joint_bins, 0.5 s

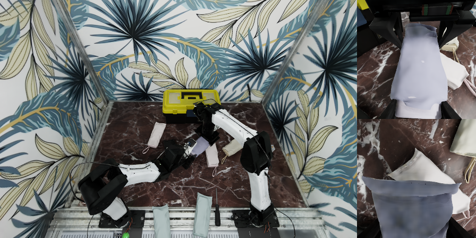R joints 31 122 111 -79 4 78, 359 -102 103, 2 -6 -100, -73 -68 3, 75. L joints -50 90 38 22 -5 -2, 284 -17 103, 60 -62 -50, -72 -70 0, 52. Camera -110 61 881, 62 -1 -78, 0 -100 1

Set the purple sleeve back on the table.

128 129 130 126 128 126 180 128 128 128 128 128 128 30
